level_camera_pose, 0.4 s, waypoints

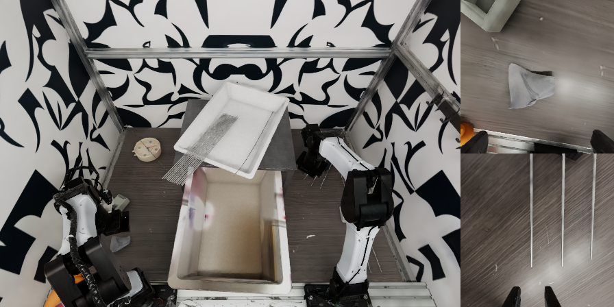R 323 818 533, 11 98 14, 78 0 -62, 23. L -376 797 280, 1 100 0, 97 -1 26, 91. Camera 903, 1 79 61, 100 -1 0
R581704383511598514578500438023 L406699320501600500597499526091

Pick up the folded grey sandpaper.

R581704383511598514578500438021 L404717321503600500598497521091
